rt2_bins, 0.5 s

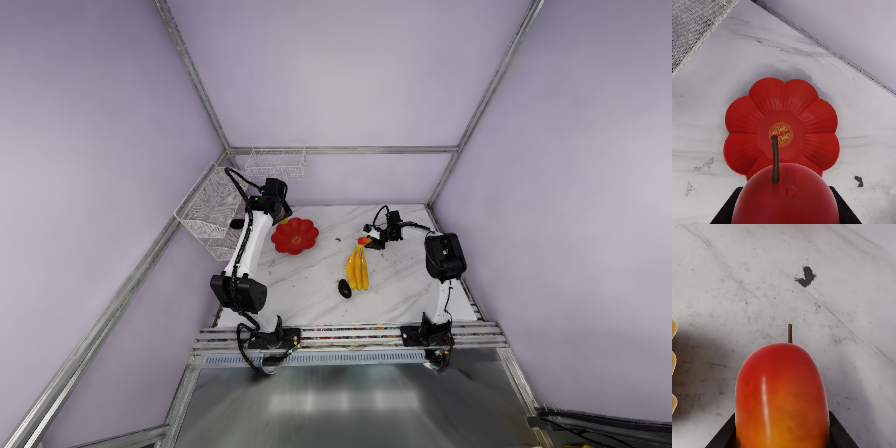R 417 -109 59, 17 70 -70, 98 -20 5, 45. L 408 292 287, 59 16 -80, 49 -85 20, 44. Camera -135 64 872, 64 -1 -77, -2 -100 0

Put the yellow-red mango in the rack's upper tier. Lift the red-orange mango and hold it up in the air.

0 130 132 134 133 123 131 255 139 159 157 130 105 144 255
